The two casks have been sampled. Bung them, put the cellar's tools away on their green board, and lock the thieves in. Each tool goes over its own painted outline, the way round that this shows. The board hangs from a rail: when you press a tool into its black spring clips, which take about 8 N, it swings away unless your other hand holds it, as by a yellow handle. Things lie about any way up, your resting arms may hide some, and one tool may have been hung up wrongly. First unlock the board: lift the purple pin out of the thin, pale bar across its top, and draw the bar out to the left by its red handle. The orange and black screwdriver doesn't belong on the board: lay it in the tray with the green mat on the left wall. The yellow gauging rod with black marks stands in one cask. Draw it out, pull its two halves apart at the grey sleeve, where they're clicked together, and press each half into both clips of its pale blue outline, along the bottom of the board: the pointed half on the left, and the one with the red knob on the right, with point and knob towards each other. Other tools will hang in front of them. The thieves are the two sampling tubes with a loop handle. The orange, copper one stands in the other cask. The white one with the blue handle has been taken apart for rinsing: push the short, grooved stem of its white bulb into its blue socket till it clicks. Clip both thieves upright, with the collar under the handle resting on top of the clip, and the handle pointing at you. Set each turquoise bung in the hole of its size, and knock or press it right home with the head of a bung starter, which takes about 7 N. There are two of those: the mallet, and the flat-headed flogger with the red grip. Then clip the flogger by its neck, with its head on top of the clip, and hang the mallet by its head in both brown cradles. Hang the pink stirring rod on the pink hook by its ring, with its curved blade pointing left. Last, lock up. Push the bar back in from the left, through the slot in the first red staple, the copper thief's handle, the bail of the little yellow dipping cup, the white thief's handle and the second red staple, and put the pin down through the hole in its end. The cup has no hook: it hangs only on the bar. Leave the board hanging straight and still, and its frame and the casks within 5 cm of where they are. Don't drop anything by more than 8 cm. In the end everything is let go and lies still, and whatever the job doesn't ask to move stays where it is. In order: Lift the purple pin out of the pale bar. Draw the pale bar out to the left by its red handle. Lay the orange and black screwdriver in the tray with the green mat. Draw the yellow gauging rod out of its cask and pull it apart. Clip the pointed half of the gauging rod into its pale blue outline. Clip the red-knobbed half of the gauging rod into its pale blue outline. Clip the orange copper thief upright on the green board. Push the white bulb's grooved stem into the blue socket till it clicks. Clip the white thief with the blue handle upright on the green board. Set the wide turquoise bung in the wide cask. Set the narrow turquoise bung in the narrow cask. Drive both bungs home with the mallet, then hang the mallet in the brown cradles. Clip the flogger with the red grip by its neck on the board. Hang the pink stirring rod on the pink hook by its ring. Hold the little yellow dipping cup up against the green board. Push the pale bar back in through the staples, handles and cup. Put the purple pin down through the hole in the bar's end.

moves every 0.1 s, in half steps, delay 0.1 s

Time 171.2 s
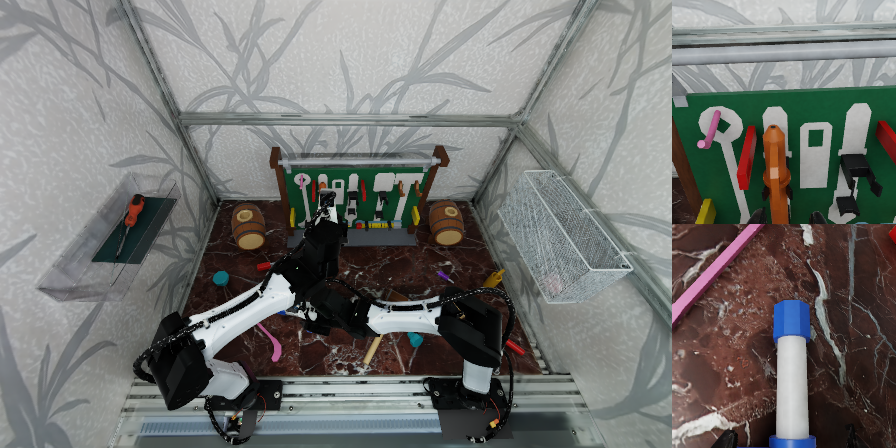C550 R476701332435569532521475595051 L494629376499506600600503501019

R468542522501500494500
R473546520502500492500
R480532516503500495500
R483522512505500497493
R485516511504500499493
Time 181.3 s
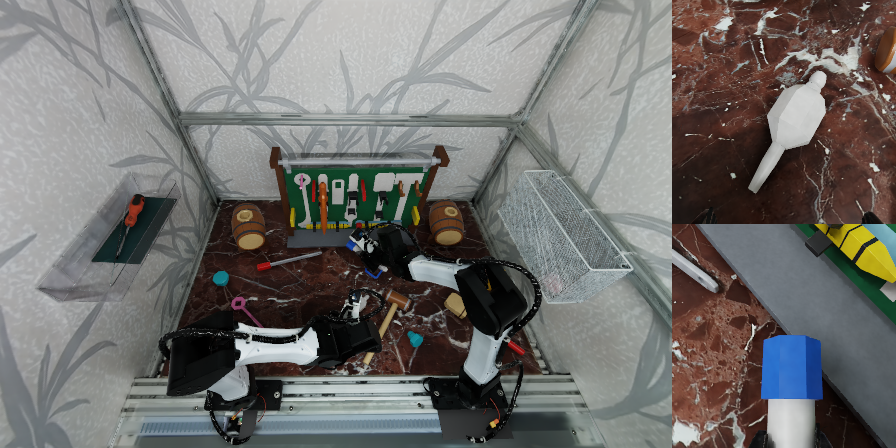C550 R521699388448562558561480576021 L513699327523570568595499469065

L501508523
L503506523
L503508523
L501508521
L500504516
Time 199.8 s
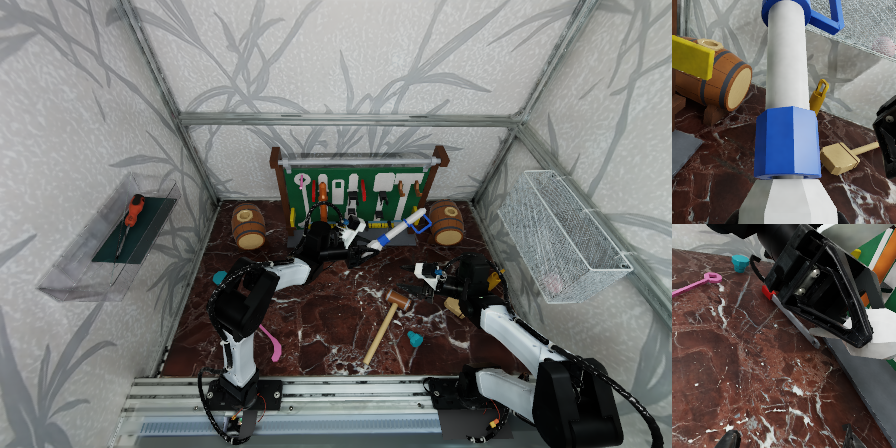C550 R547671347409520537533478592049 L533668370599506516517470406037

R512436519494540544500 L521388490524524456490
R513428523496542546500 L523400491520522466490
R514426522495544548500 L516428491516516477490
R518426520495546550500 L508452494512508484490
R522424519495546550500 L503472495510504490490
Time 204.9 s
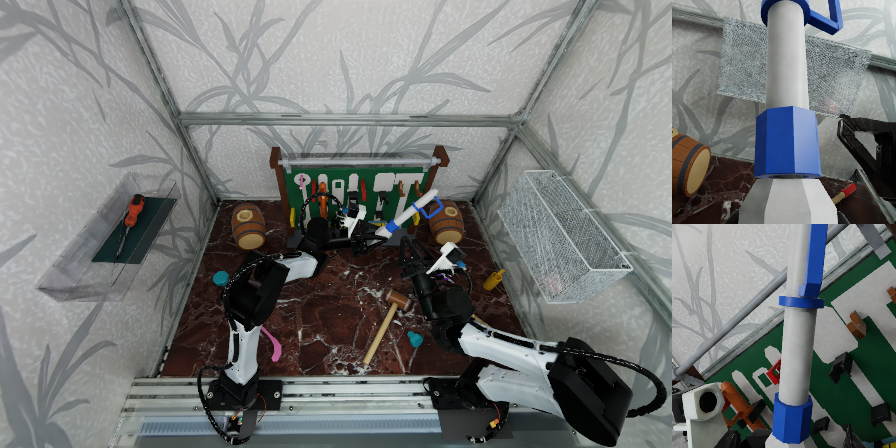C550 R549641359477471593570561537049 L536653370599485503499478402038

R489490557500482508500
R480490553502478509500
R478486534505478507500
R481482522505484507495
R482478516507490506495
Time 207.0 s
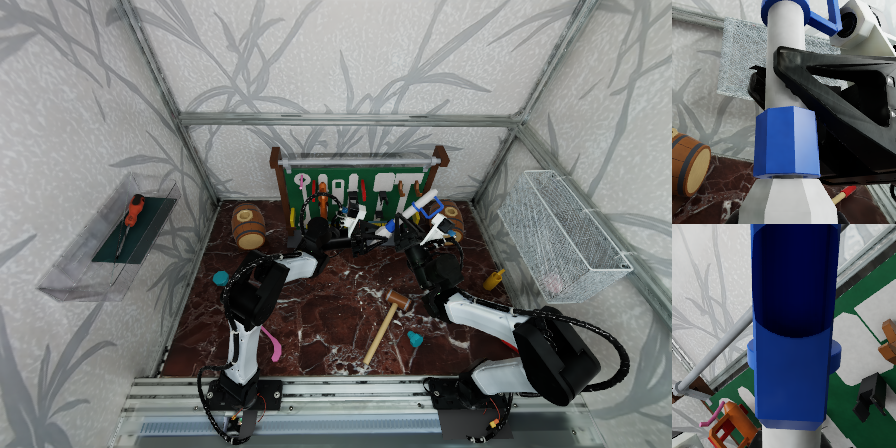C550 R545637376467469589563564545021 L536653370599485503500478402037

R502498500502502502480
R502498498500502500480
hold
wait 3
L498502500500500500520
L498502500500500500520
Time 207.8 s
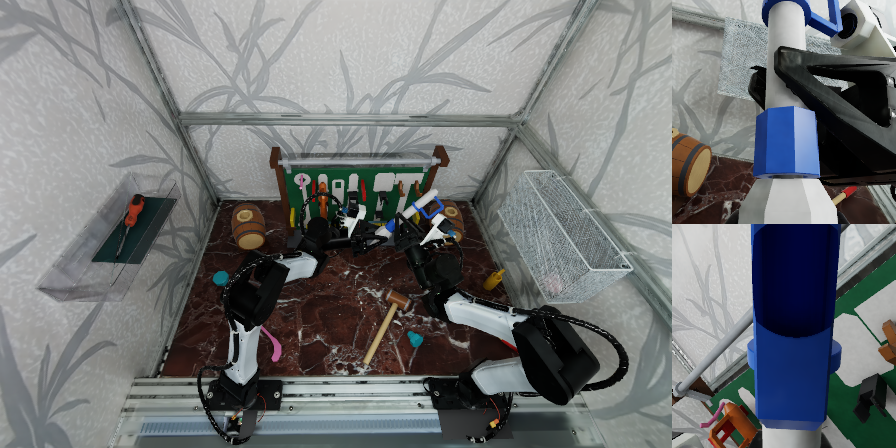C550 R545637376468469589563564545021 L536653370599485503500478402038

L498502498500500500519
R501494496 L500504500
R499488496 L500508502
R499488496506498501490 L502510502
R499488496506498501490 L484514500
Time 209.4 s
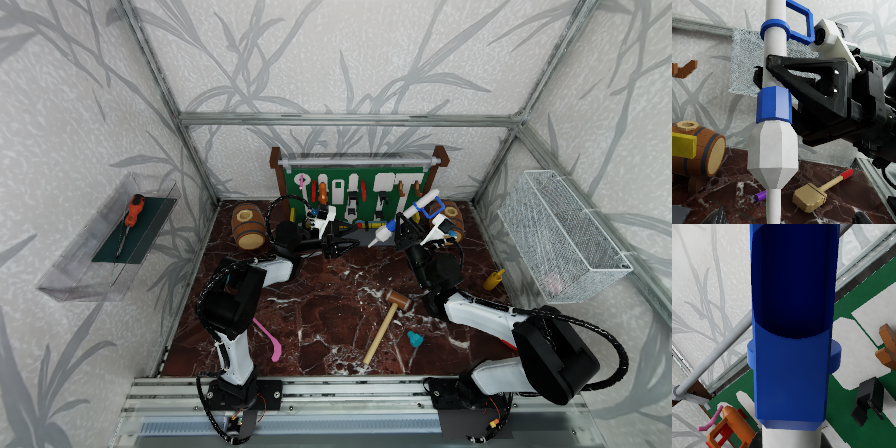C550 R545637376469469590563564544021 L515649367599485506503483401056

R469520520498514481490 L432498501488492508500
R472520522498514483490 L443510506486494507500
R465528529498522475490 L449508507486494507500
R463532535499528469490 L458510505484496507500
R449536536502534466490 L454528514469490503500
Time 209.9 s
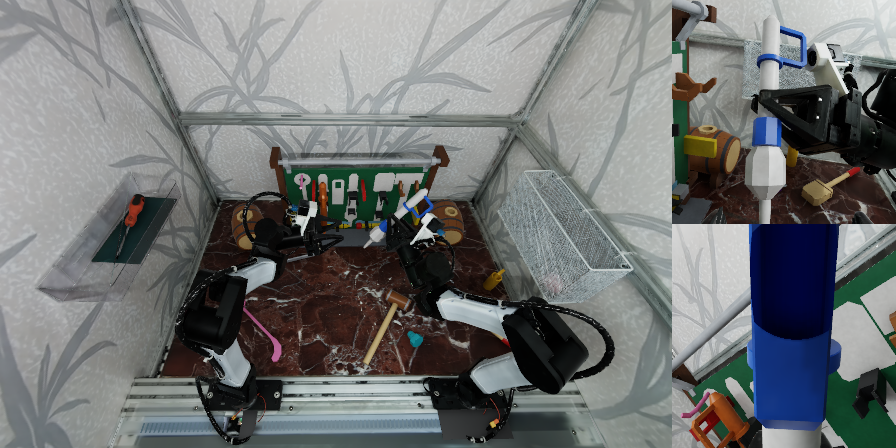C550 R539640379470472591571557541021 L504644366599487509508486401056

R445538533505538462490 L451538526459486501500
R449546527505540460490 L451552536446484496500
R453548524505542460490 L449556542438482492500
R458552523507542461490 L444558547437478490500
R457556525507542461490 L444558549437476488500
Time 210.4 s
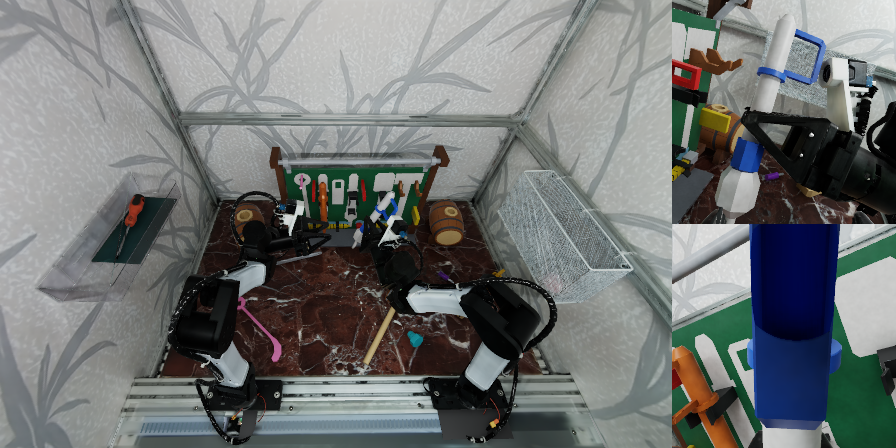C550 R523650384480476595590533528021 L494648369597489520515464408056

R480540518504534472490 L458546542453480489500
R484540525505532470490 L457550544451480489500
R484538533505534468490 L451556546450480487500
R481538549506532466490 L437566551442476483500
R481544555503530462490 L428572553438474482500
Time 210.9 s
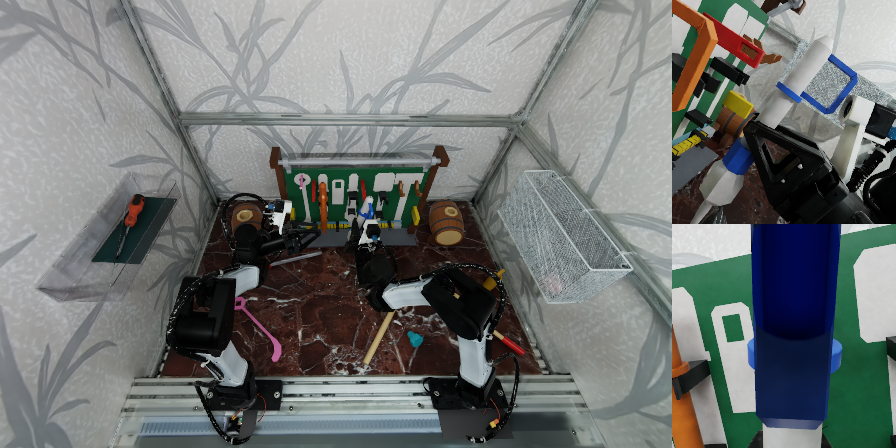C550 R517657389491474596598515513021 L487651373594489531520445419056

R494534536500522471490 L427572551439474480500
R501520521500514484490 L425568549441474478500
R506514508498510491490 L423572548442474477500
R505512507497508497490 L422574546442474475500
R505514507497506497490 L422572546443474473500
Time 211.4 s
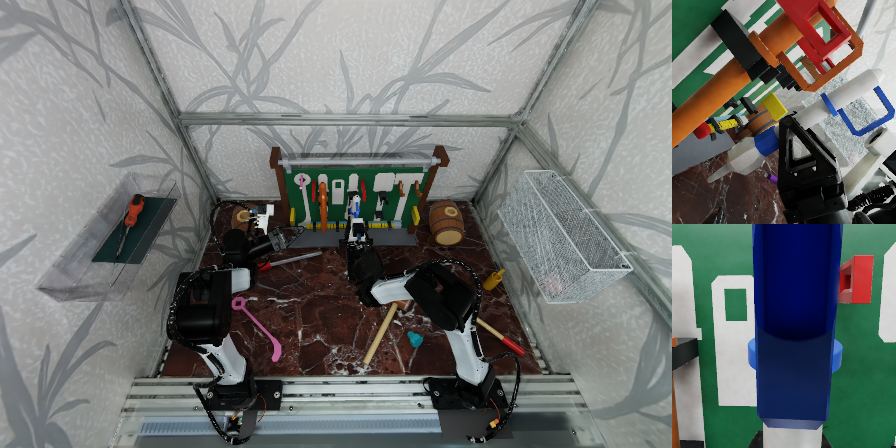C550 R514660393495473596600501505021 L474660380588491547523421443056

R503516507496504499490 L423570542445474471500
R501518506 L429566543447474470500
R501518504 L433566542447474470500
R501510504 L445562543448474468500
R500506502 L453558545448472468500
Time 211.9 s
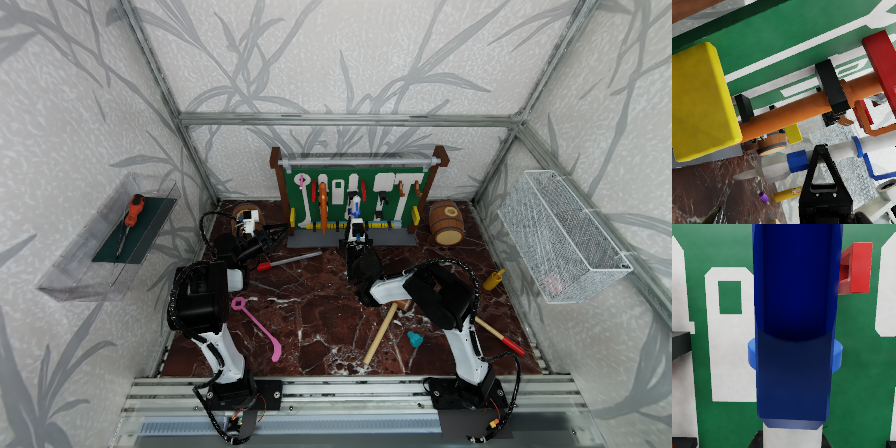C550 R515661394497474597600500503021 L461668387578494562514405473056

L474550552452472469500
L489546557452472469500
L505542561463480475500
L516536557473486484500
L515536551480490489500
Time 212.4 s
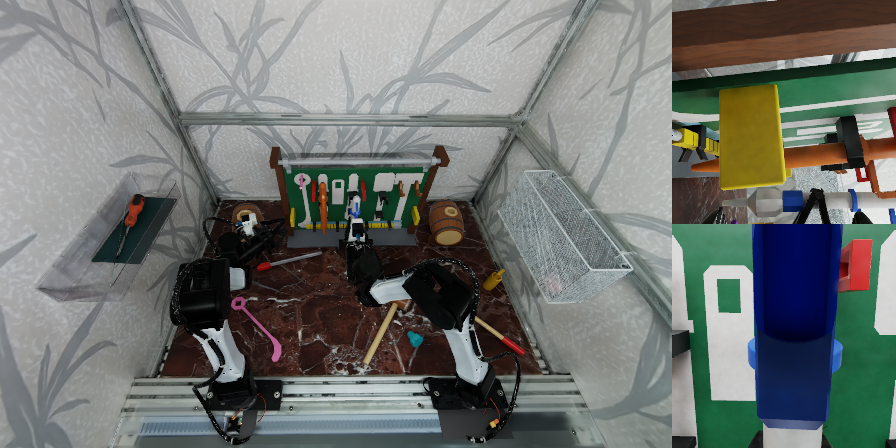C550 R515661394497474597600500503021 L460670394570495571503401490056

L507536541483492494500
L504534536485492495500
L505534534486494497500
L509534533486494497500
L513534532486496497500
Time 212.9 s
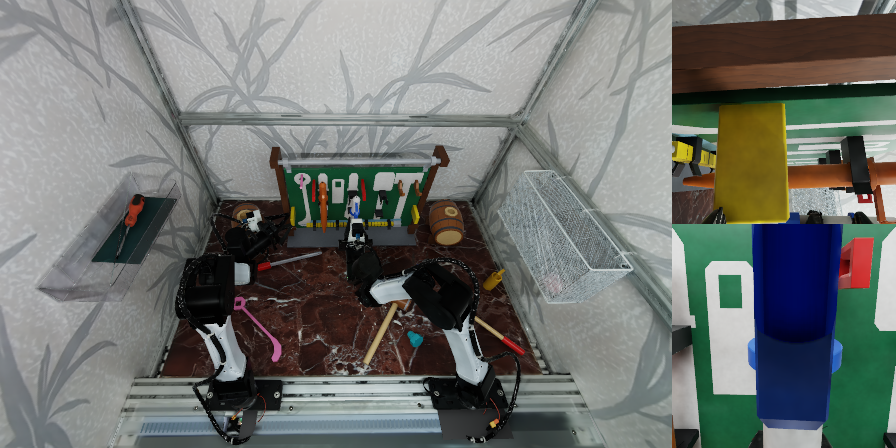C550 R515662394497475597600500503021 L462671399568496573501400493056

L516534528488498497500
L519532527488500497500
L518532520490502498500
L517532514490504498500
L518532510490504498500
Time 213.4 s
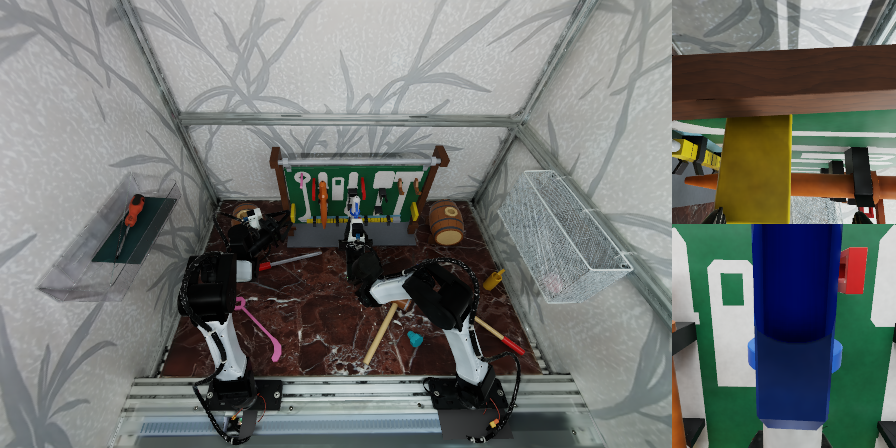C550 R515662394497475597600500503021 L462671402565496576501400494057

L518532510490504498500
L518532510490504498500
L517532508490506498500
L515528505490504498500
L510520502492504498500
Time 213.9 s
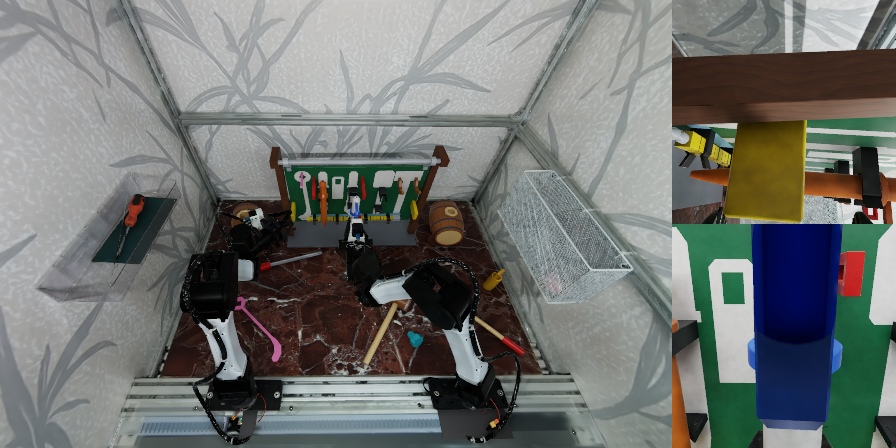C550 R515662394497475597600500503021 L464673403566497575500400496057

L496506501
L485498505
L485498505
L485498503
L487500503
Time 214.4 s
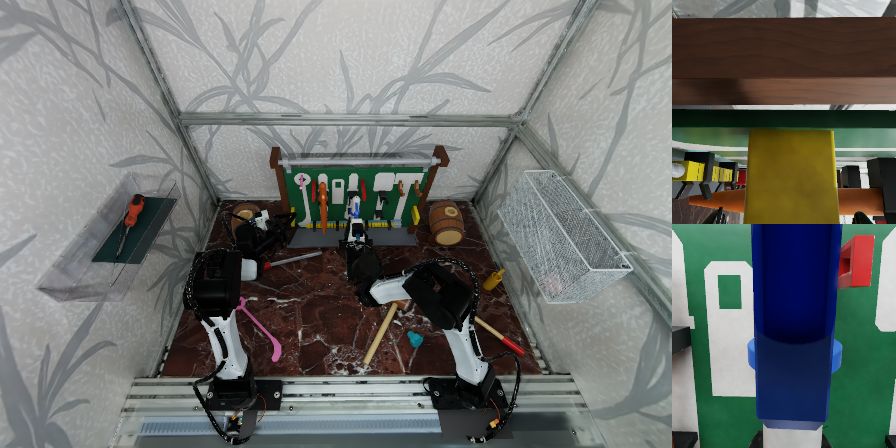C550 R515662394497475597600500503021 L466675403568499573500400499057

L492500500
hold
hold
hold
R500498510496498499490 L500500500500500500460
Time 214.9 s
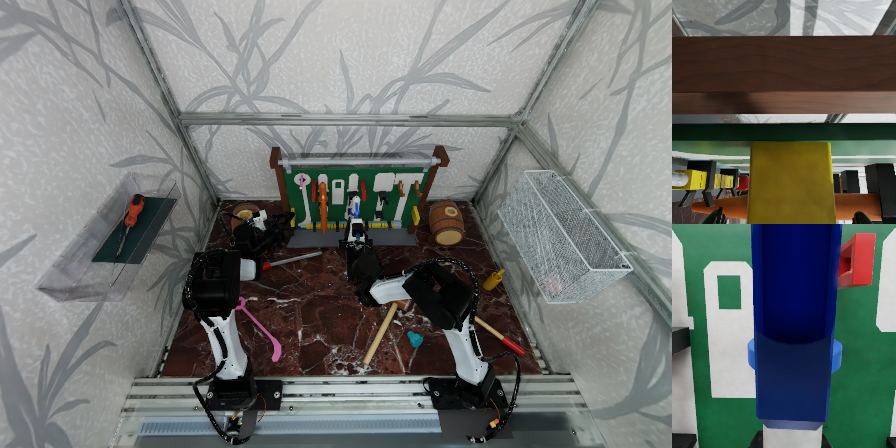C550 R515662394497475597600500503021 L466675403568499574500400499057

R499498520492498498490 L500500500500500500460
R499498520492496498490 L500500500500500500462
R498496520492494498490 L500502500500500500465
R495492515494494499490 L500500500500500500465
R493486515494492501490 L500502500500500500465
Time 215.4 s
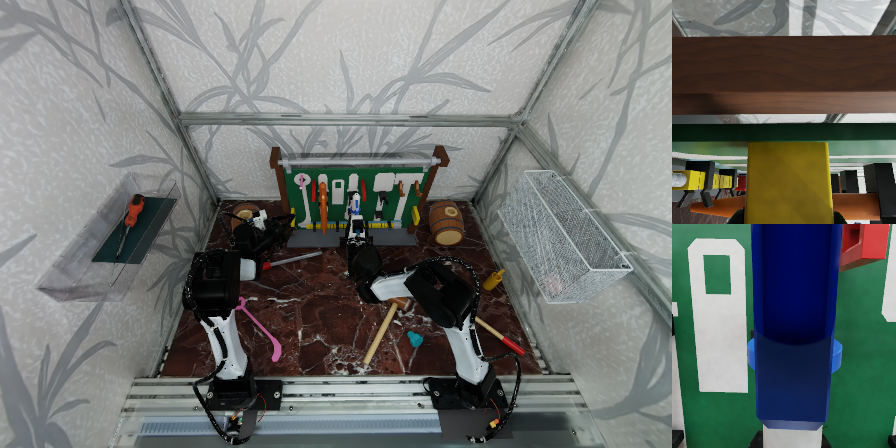C550 R515664398497480598600498503021 L466675403568499574500400498036

R493480511497494503490
R496478509497494503490
R498474510497494503490
R497472512497494503490
R498468508
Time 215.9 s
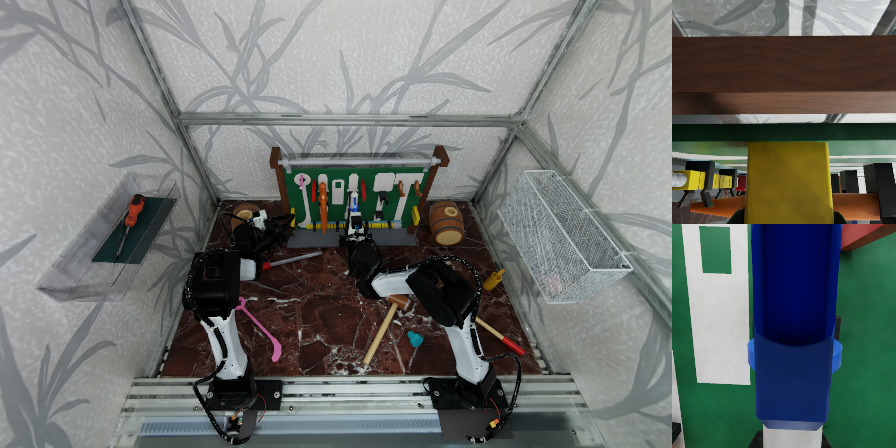C550 R515667401495485599600497505021 L466675403568499574500400498036

R498464502503496505490
R500464500
R500464498
R500464498
R500464498
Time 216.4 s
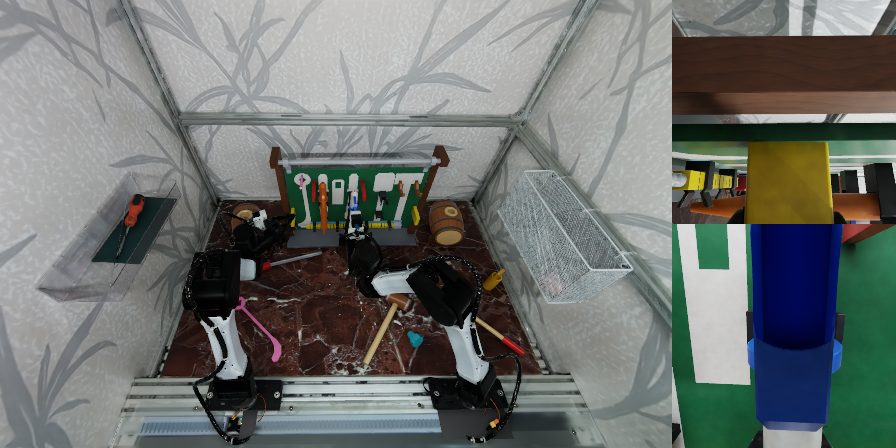C550 R514667402494486599600498505021 L466675403568499574500400498036

R500464498
R500466498505498503490
R500470498505498503490
R500478498505500503490
R500486498
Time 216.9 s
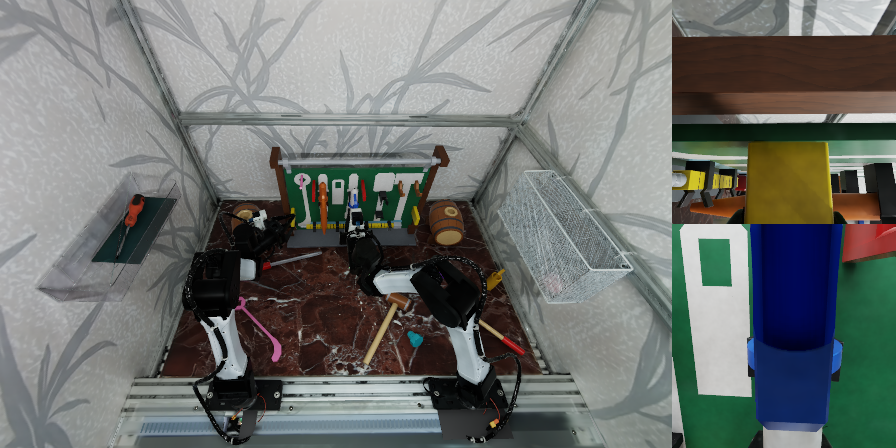C550 R514664402493486599600498507021 L466675403568499574500400498036

R500492498
R500496498
R501504496
R501508496
R501510496
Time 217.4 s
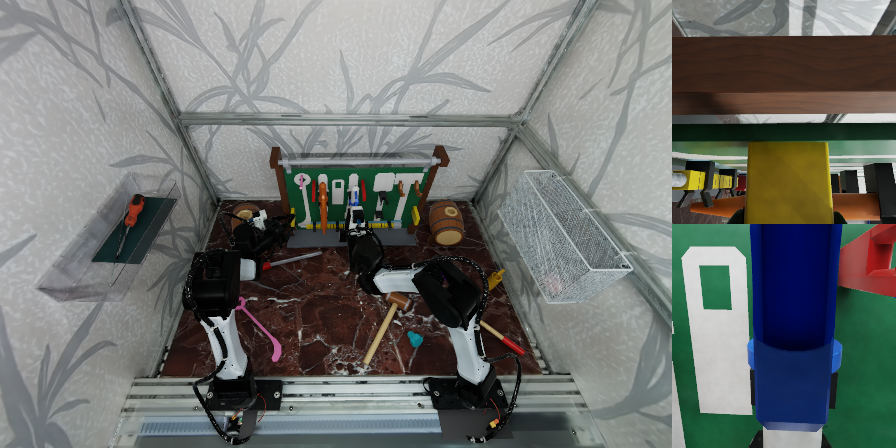C550 R514661402493483598600500507021 L466675403568499574500400498036

R500510498
R500510498
R502512498
R502512498
R502512498
R502512500
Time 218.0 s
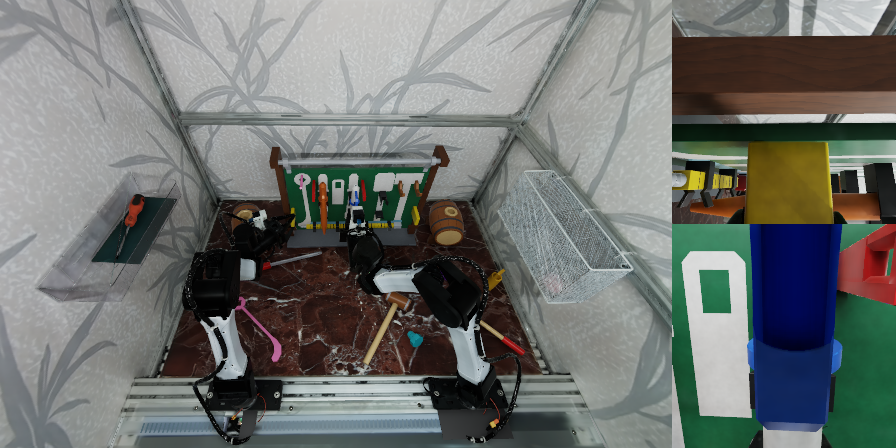C550 R515661402494483598600500507021 L466675403568499574500400498036

R502512500
R502512500
R500510500
R500510500
R500510500
R500508500
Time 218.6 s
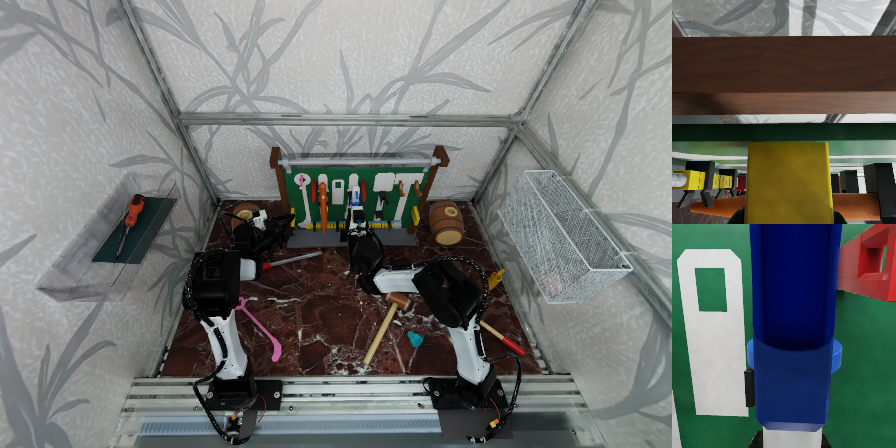C550 R515661402494483598600500506021 L466675403568499574500400498036

R500506500
R498506500
R498506500
R499508506498498500490 L500500498
R500514510 L503500497
R498514518 L503502497
R497512524 L503502497
R498512528496498499490 L505502495500502500490
R497506532 L508502492498504500490
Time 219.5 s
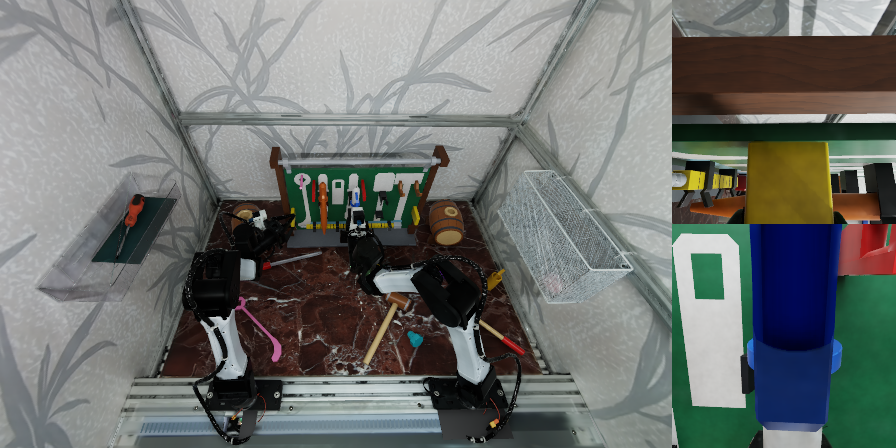C550 R515663402494484599600499506021 L466675403568499574500400498036

R500504537 L509504490498506500490
R503506542498500500490 L511504488498508500490
R506506546 L513504487498508500490
R511506552496504499490 L516506485498510500490
R514508548496504499507 L517506481498512500490
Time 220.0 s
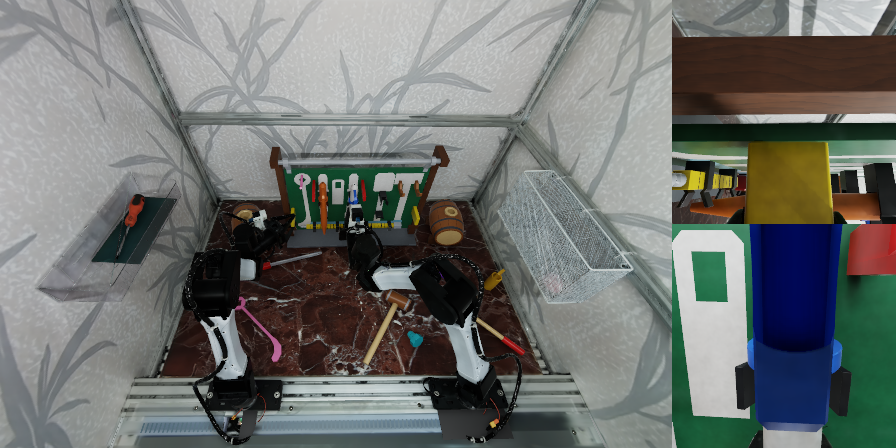C550 R514662406493484598600499507021 L466675403568499574500400498036

R514510538494504499500 L519506480498512500490
R512530527491506496500 L519506480498512502490
R512546527487506493500 L519506480498512502490
R512558529486506491500 L519506480498512500490
R512560529484506490500 L519506480498512500490
R507556522484504490500 L514504485498508500490
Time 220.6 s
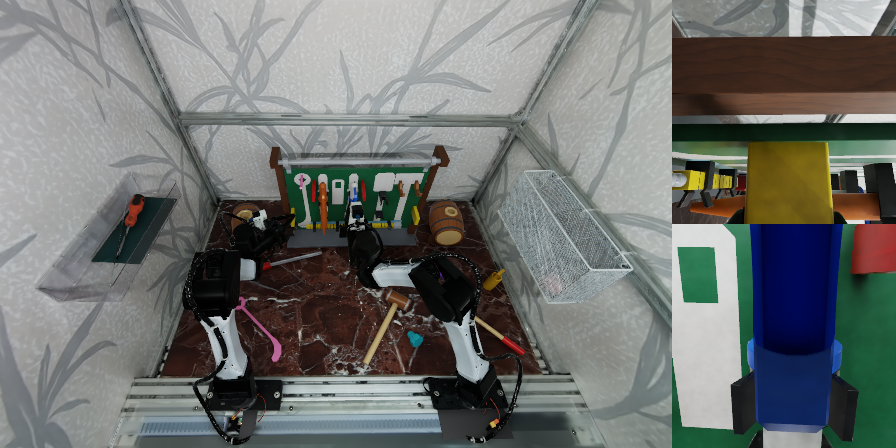C550 R514663408492483598600499508022 L466675403568498574500400498036

R505554515484502490500 L509504490498506500490
R505554515484502488500 L508502492
R503550513486502491500 L506502491498504500490
R502544511488502491500 L506502493
R500538508489502493500 L503502495
R501534506491502494500 L503502495500502500490
R499528504493500496500 L503502497
R497528503493500496500
R497528503493500496500
R499528504493500496500
R499528504493500496500
R499528504493500496500 L503502497
R499528504493500496500
R499528504493500496500
R499526504493500496500
R500526502493500496500 L503502497
R500526502493500494500 L501502496
R498526502493500494500
R498524502493500494500 L503502497
R498524502493500494500 L503500497
R498524502493500494500 L503502497
R500524502493500494514 L503502497
R500524502493500494513 L503502497
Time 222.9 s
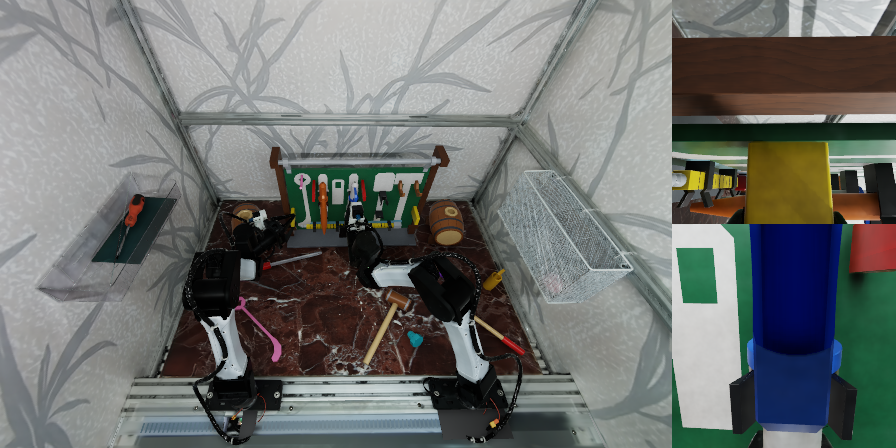C550 R514663408492484598600500508025 L466675403568498574500400498036

R498522502495500495509 L501502496
R500490500 L501500496
R503474503505502503500 L503502497
R503474503505502503500 L503502497
R505476489505502503500 L501502496498500500523
R506476475507502504500 L501500496498500500523
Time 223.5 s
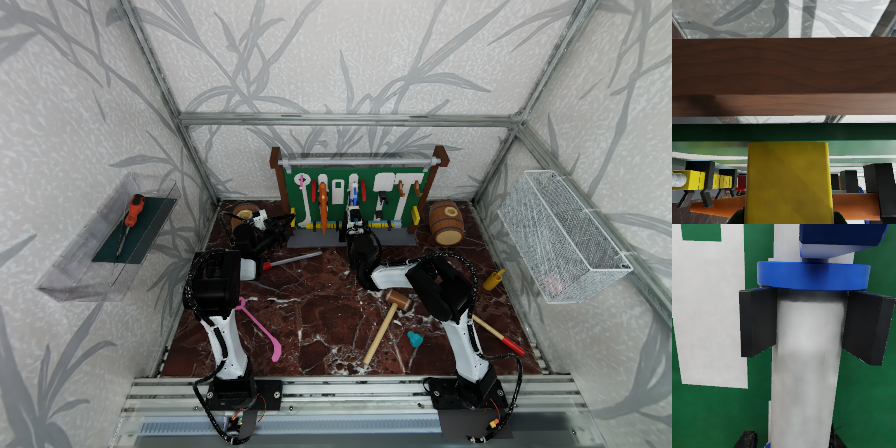C550 R513669408491489599600497508033 L465675404568498574500400498036

R507476459507500506500 L486502480498500500521
R507466444510500509500 L472500463
R507444440516500512500 L454496449501500504518
R505440440516500512500 L446484441503500507518
R503430458517500514500 L440486441505494524509
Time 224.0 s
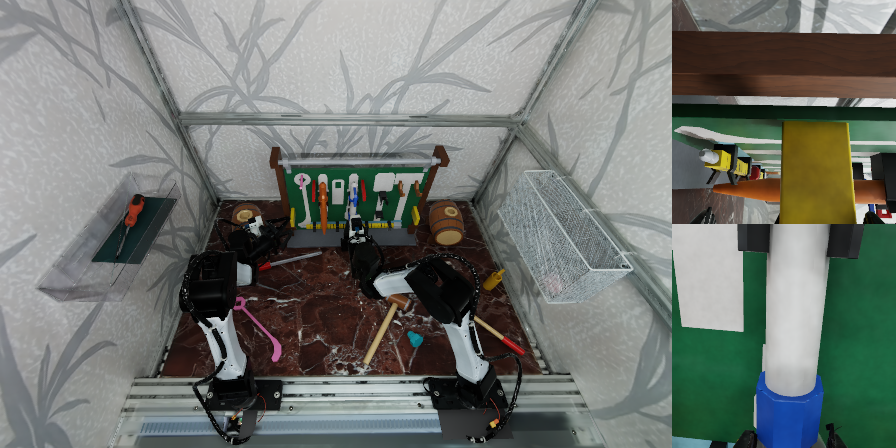C550 R515676402491494599599493508034 L460679398567501574499400502070

R502416472521502517500 L443484444510492539500
R502408482522502519500 L450496450511490550500
R502408484522500519500 L449518452508490555500
R500410484523500517500 L456542451503488558500
R500412484523498517500 L459552448501486560500
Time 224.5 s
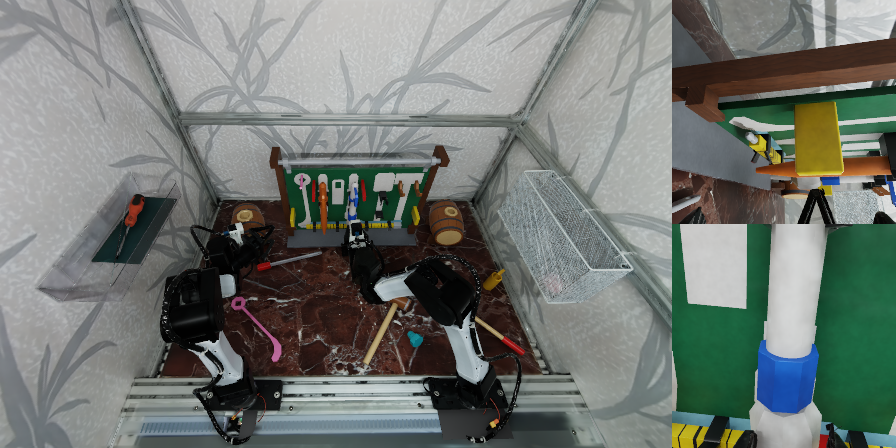C550 R516677399492495600599493507034 L448679389559512580521402499075

R499420485521498517500 L467546445500486562500
R500446490513500513500 L469540446502488562500
R501476496507500506500 L470532444504488564500
L469532440502488564500
R498506502 L464528434500488564500
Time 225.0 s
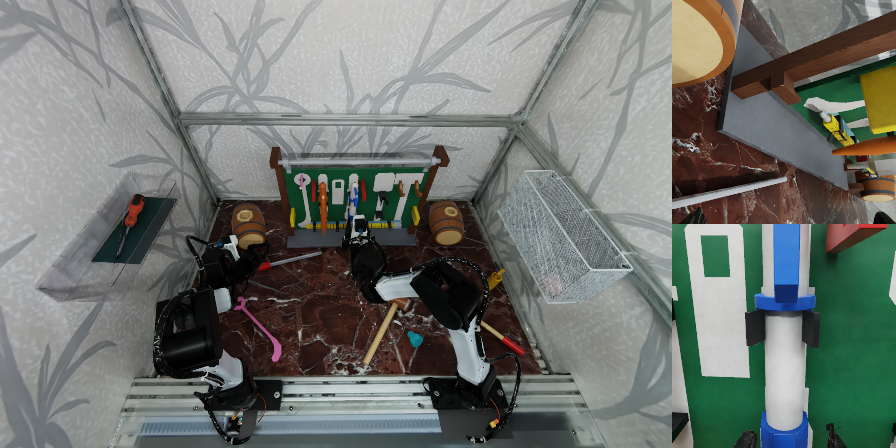C550 R516666397493484599600500507034 L442688378546530584552415502075

R498506502 L460524431498488565500
R498508502 L450518429496490565500
R498508502 L443518426492492564500
R498508502 L432518427488492561500
R500508502 L431522425483496558500
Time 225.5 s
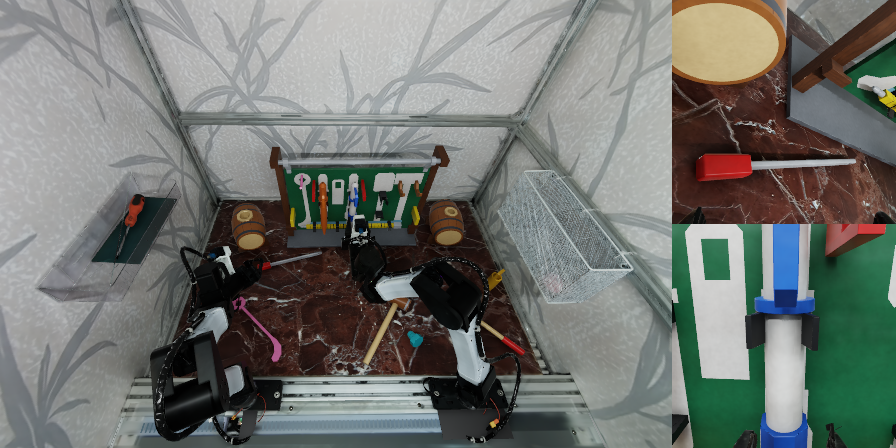C550 R516665397493484598600500507034 L433690366526542587579439506075

R500508502 L448524439482500545500
R500508502 L447522443480502543500
R500508502 L442514448480504543500
R500508502 L441500454484504542500
R500508502 L435490463484508544500
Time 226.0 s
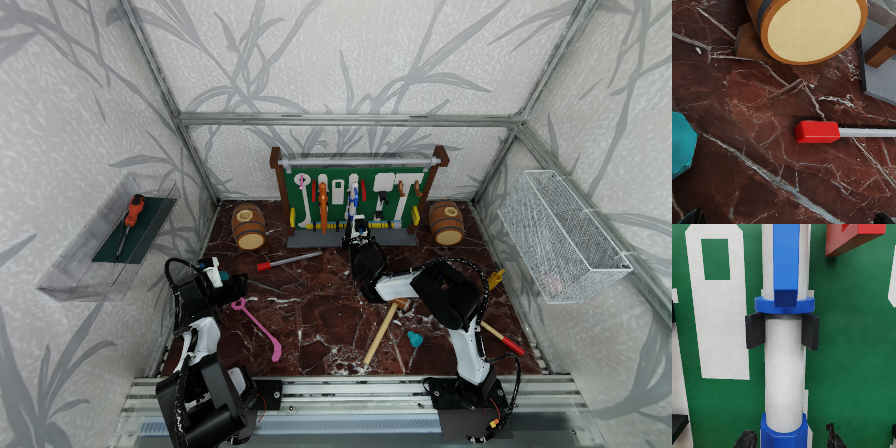C550 R516665397493484598600500507034 L420694355510556583592463514075

R500506502 L435490469484510544500
R500506502 L440492474483510539500
R500506502 L451504483479510538500
R500506502 L461510491478512534500
R500504502 L464510496478510532500
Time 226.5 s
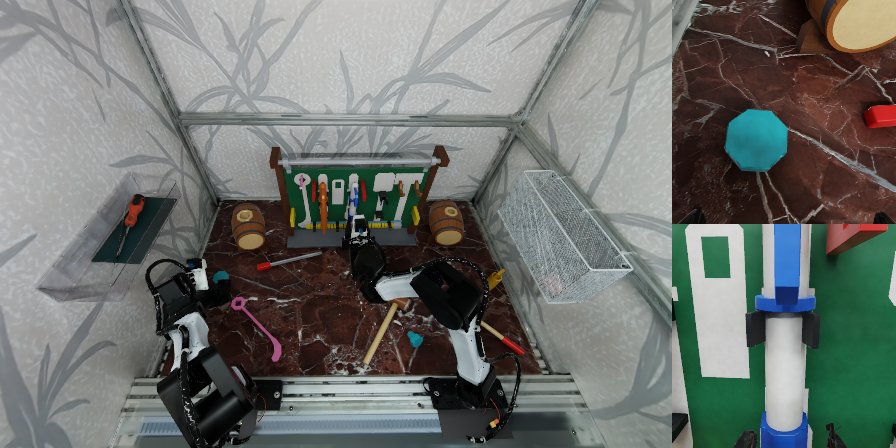C550 R516666397493484599600499507034 L408694351499564577598485514075

R500504500 L473508502484506525500
L480504506490504518500
L490502510495504513500
L491496514497502512500
L493492521502504511500
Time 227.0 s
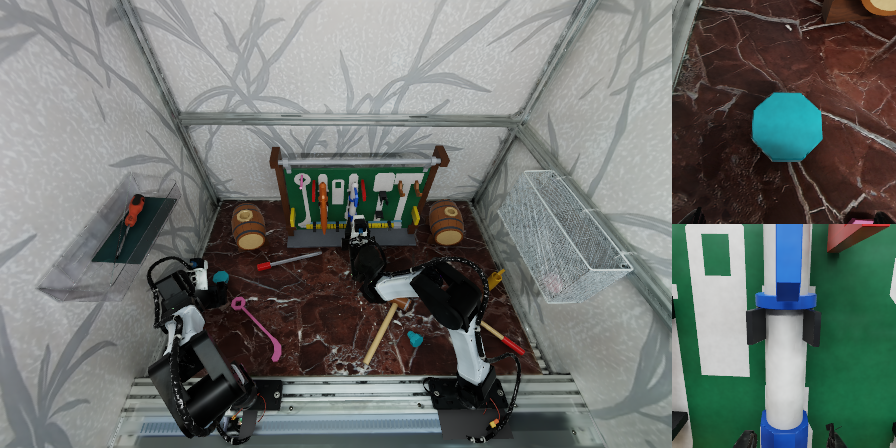C550 R516666397493485599600499507034 L404699350495571570599495512075

L493490523504504511500
L493488521504502511500
L494482517504502511500
L495480513504502509500
L495482511503502507500
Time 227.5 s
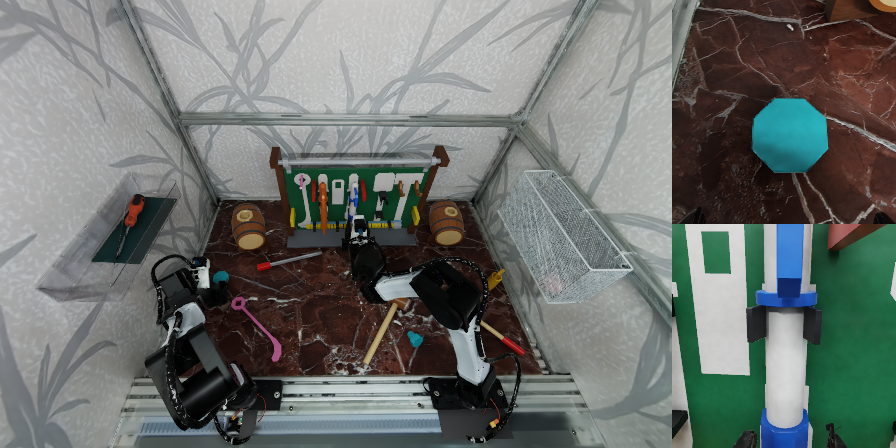C550 R516666397493485599600499507034 L403701352494571570599497511075

L496482509503502507500
L498482510503502507500
L498482508503502507500
L499486506
L498490502
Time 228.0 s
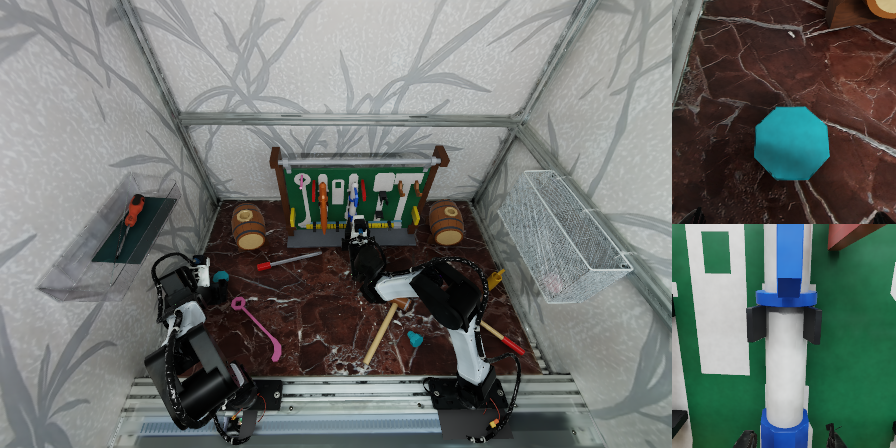C550 R516666397493485599600499507034 L403700353493571570599499511075

L500492500
L500494500
hold
hold
hold
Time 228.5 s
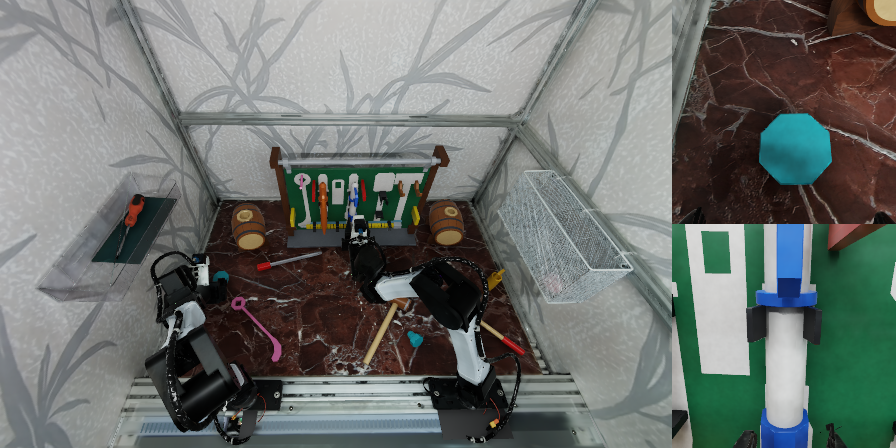C550 R516666397493485599600499507034 L403698354492570571599501510075

L502502498
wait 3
L503516513
L504528528498498498500
L503540542
L495544542500494498500
L488528536504492499500
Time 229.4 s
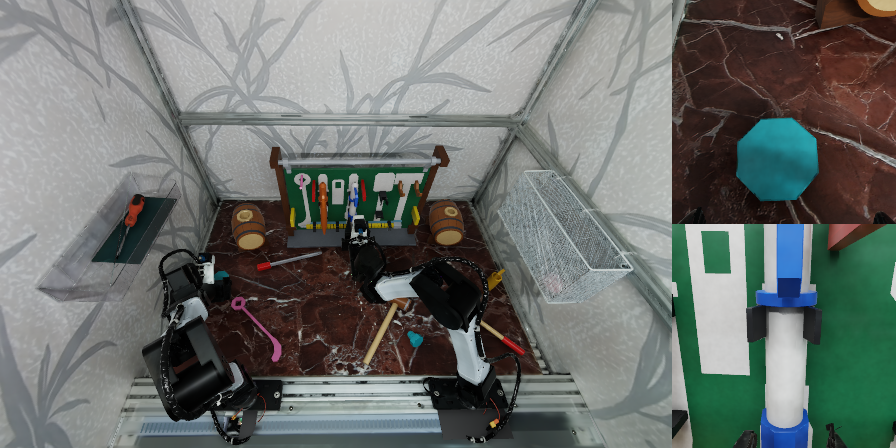C550 R516666397493485599600499507034 L405704358495573569600499508075

L484516533506492501495
L485514531506494501495
L487516530506494501500
L488516526504494501500
L490510518504496501500
